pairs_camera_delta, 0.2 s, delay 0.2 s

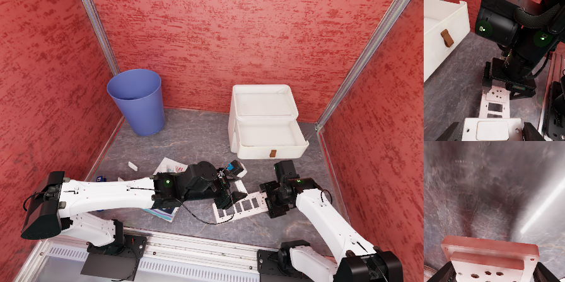R 210 239 760, -22 43 87, 24 89 -38, 69. L 88 149 623, 85 8 52, 33 69 -64, 56. Camera 821, 2 -62 -78

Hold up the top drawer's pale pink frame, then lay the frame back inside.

R: position x=-1 y=-14 z=-24 rotation rx=-5.8 ry=+0.5 rz=-0.8 grip=-15 | L: position x=+27 y=+10 z=+24 rotation rx=+4.2 ry=+2.5 rz=+2.0 grip=-41
